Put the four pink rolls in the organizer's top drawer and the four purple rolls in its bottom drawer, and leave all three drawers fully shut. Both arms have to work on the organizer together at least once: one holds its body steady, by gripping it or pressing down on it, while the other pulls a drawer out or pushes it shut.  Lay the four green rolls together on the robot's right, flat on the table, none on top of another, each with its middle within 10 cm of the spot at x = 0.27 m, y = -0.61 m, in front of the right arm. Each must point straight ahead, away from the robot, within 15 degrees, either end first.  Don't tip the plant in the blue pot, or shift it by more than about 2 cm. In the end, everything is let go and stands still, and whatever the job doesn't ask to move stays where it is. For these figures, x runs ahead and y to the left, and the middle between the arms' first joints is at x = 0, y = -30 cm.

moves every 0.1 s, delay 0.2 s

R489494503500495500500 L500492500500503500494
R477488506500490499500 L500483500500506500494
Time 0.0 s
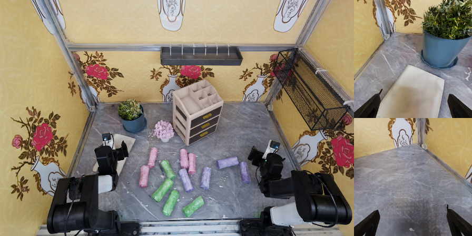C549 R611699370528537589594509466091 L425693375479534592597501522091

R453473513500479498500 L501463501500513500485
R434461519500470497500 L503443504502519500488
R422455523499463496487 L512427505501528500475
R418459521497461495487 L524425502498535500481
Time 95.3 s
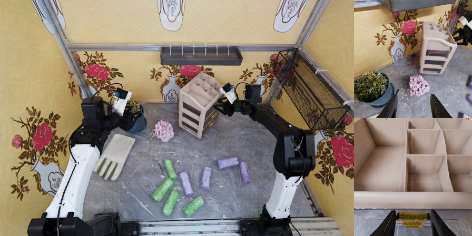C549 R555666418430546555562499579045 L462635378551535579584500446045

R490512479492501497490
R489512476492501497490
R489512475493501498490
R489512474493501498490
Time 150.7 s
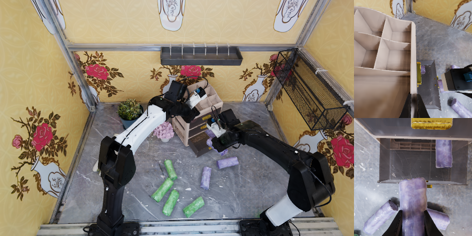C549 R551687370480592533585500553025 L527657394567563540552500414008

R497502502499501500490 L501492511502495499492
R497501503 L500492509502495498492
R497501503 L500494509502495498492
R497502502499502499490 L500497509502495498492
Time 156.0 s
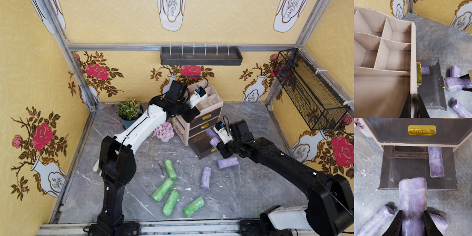C549 R554686369471580553585496552026 L528657395567562541552500414008

R495499528507501499490 L499503508501495500492
R493495530507501499490 L499503508500495500492
R492493532508501500490 L499503508500495500492
R493494530508501500490 L499502508501495500492
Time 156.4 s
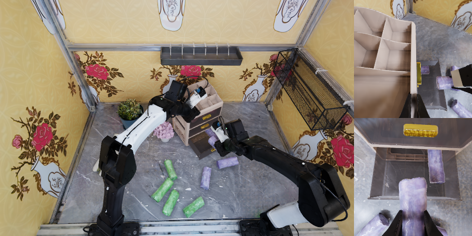C549 R554690373473581552585495552025 L528657395567562541552500414008

R494496528507501499490 L499502509501495499492
R496495521506501499490 L499502509501495499492
R497492517506501500490 L499503508500495500492
R498491512506501501490 L499503508501495500492
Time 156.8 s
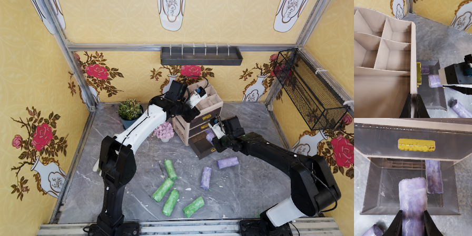C549 R552691379474580554585493552025 L528657395567562541552500414008

R499492511505501501490 L499503508501495500492
R499493510505501501490 L499502508501495500492
R499492510505501500490 L499502508500495500492
R498493509504501500490 L499503508500495500492
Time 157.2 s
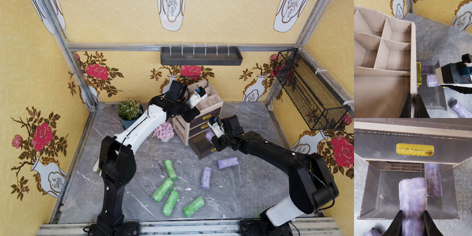C549 R552691380474580555585492552026 L528657395567562541552500414008

R498495507503500500490 L499502508501495499492
R498498504 L499502509501495499492
L499502509501495500492
R500502499 L499503508501495500492
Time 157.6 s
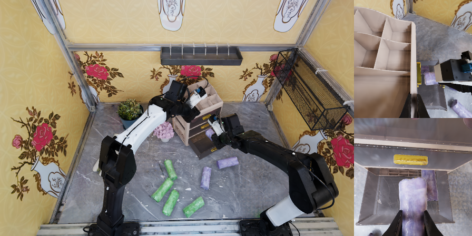C549 R551689382474577558585490551026 L528657395567562541552500414008

R500502498 L499503508501495500492
R500501498 L499503508500495500492
R500501498 L499503508500495500492
R500502499 L499502508501495500492
L499502509501495499492
L499502509501495499492
R500501499 L499503508501495500492
L499503508500495500492
R497500497502500503490 L499503508500495500492
R494499496505500506490 L499503508501495500492
R491498495507500508490 L499502509501495499492
R490494494508500510490 L499502509501495499492
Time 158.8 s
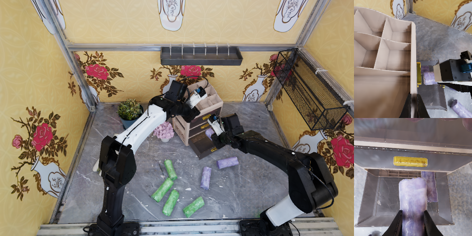C549 R551689383474576559585490551025 L528657395567562541552500414008

R486486496511500512490 L499503508500495500492
R484482497512500513490 L499503508500495500492
R484482497512499513490 L499503508501495500492
R484483497511499513490 L499502509501495499492
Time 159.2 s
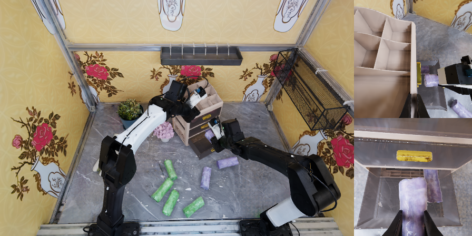C549 R550691381470571564586492550025 L528657395567562541552500414008

R485484497510499513490 L499502509501495500492
R485484497510499513490 L499503508500495500492
R485485498510499513490 L499503508501495500492
R486485498511499513490 L499502508501495500492
